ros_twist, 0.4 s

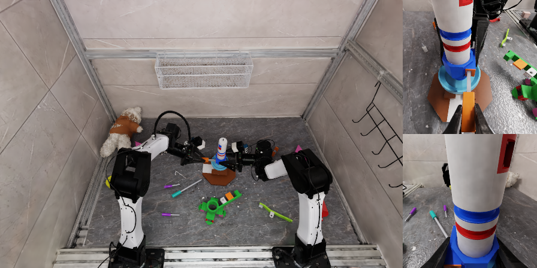R 382 -35 119, 12 99 -7, 99 -12 0, 50. L 377 58 122, -11 -88 -46, -99 10 5, 14. Camera -122 67 897, 64 -1 -77, -1 -100 0

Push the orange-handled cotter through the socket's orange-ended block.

right_twist: {linear: {x: 0.000, y: 0.003, z: 0.000}, angular: {x: -0.01, y: -0.02, z: 0.00}}
right_gripper: {position: 0.038}
left_twist: {linear: {x: -0.001, y: -0.002, z: -0.002}, angular: {x: -0.02, y: -0.02, z: 0.11}}
left_gripper: {position: 0.000}
